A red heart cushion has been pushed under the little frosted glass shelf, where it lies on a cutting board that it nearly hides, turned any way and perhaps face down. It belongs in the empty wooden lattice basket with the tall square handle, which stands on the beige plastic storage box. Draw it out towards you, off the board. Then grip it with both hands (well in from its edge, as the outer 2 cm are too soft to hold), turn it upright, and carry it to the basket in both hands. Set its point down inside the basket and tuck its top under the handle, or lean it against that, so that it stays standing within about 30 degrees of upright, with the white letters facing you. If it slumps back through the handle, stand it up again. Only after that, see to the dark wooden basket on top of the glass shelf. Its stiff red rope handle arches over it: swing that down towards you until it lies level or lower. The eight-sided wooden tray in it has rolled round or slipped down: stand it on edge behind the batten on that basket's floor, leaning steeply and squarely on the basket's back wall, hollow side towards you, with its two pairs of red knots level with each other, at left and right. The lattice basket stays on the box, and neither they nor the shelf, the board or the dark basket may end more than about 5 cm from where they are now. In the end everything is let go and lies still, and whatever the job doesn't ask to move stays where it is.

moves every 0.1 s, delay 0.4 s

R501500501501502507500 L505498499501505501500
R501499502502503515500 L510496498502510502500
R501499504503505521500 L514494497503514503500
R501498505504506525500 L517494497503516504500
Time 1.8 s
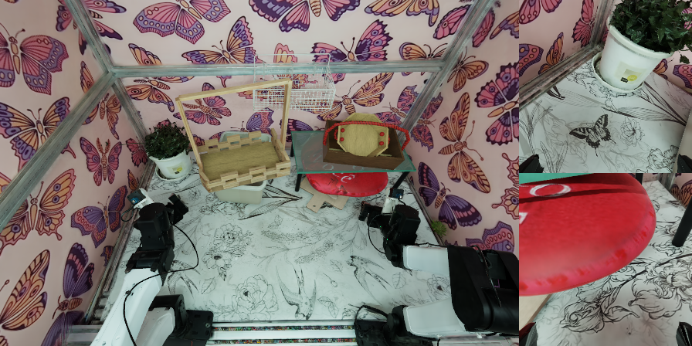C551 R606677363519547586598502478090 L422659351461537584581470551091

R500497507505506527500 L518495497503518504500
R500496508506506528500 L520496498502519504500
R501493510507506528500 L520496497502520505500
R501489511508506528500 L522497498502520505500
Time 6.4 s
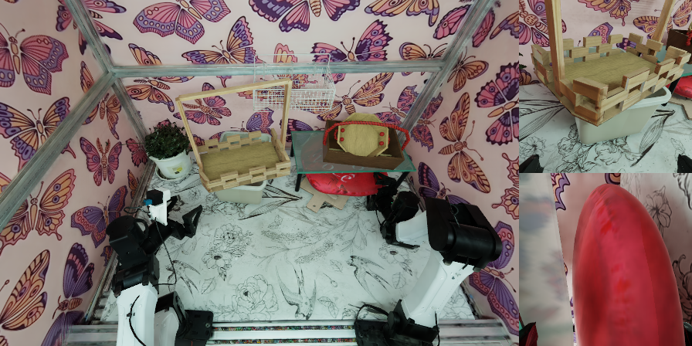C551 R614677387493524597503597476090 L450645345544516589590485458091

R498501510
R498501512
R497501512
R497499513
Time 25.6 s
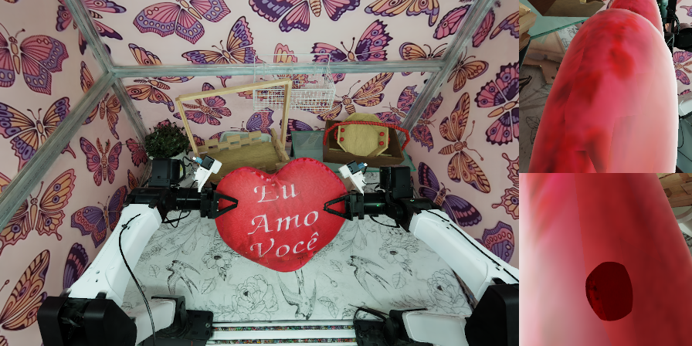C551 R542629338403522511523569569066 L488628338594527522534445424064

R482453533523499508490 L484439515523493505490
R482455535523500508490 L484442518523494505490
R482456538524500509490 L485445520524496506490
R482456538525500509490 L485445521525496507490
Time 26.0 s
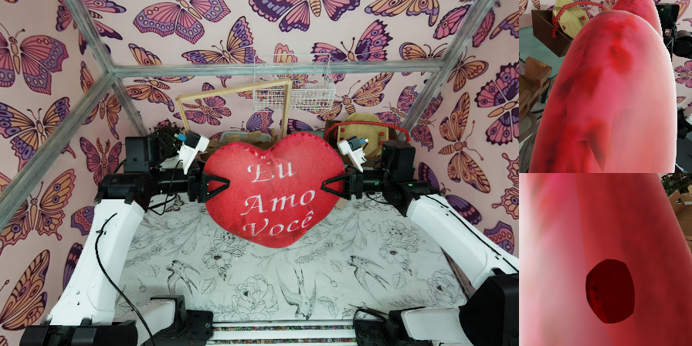C551 R537613345401513508513555582066 L484608341590527534542463417064

R482457538526501510490 L486447520526497507490
R483458538526501511490 L487448520526497508490
R483464539526502512490 L488453521526498508490
R483469540526502513490 L488458523526499509490
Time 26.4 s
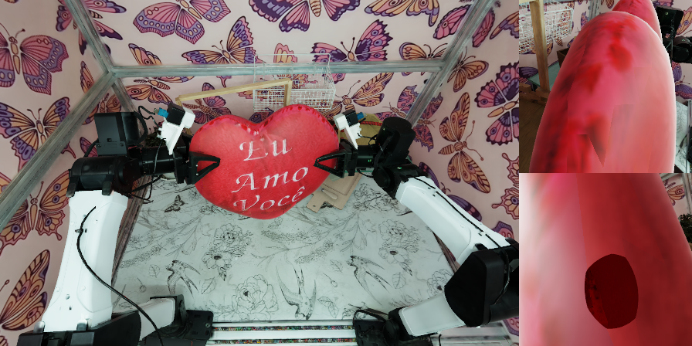C551 R531599354400504505506536593066 L479592347586524544548485414064

R489481529518503510490 L492471517519500506490
R491489528514504509490 L493480519514501504490
R493493527510504508490 L494486520511501503490
R491493529510504507490 L493486522511501502490
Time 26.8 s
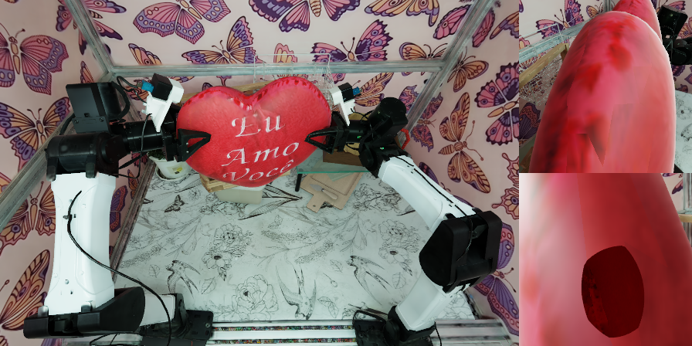C551 R526589365400495501501513599066 L475579354583520552551511415064

R493496526507504507490 L494489519508501501490
R495499521505504506490 L495493516506501500490
R497499517504504505490 L497493513506501499490
R498499515504504505490 L497495511505501499490
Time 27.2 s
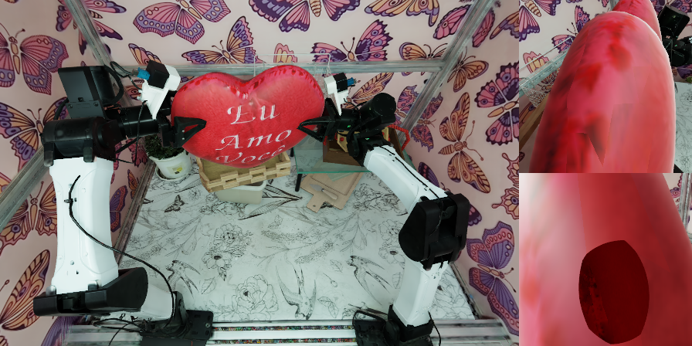C551 R523587373400490500500502600066 L472576360582519554550523416064

R499500514503504505490 L498495511505501499490
R499502515503504505490 L498497513504501498490
R499503516502504504490 L498499513503501498490
R499503515502504504490 L497499514503501498490
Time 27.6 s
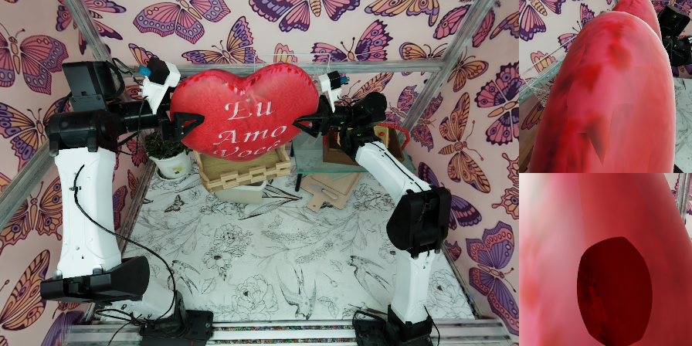C551 R521589377401489499499500600066 L471577364582519555550525417064

R499502514501505504490 L498498512503502498490
R500501512501505504490 L498497510503502498490
R500499510502504504490 L499495508503501498490
R501497509502504504490 L499494506504501498490
